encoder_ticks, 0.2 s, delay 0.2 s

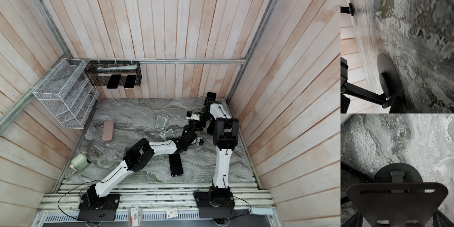R joints -2 129 105 -62 -30 -83, 451 -243 57, 7 50 -86, 99 -16 -1, 78. L joints -58 151 112 2 -33 68, 416 -204 11, 81 -29 -51, -47 18 -86, 0. Camera -128 -63 888, 64 -1 -77, -2 -100 0
2023,3519,3243,1337,1712,1098,78,1391,3765,3321,2070,1675,2820,0

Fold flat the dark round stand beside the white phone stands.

2023,3521,3238,1342,1714,1097,77,1392,3769,3320,2051,1679,2818,0
